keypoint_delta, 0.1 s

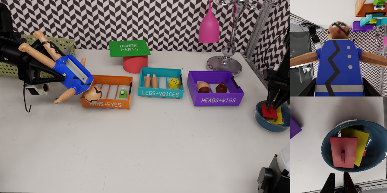R 386 395 444, -9 98 -16, 92 2 -40, 15. L -197 297 445, 95 29 -9, 10 -2 99, 60. Camera 480, 2 65 76, 100 -3 0

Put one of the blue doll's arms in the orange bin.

R446475486472494518477503509 L492485513487524471506503554
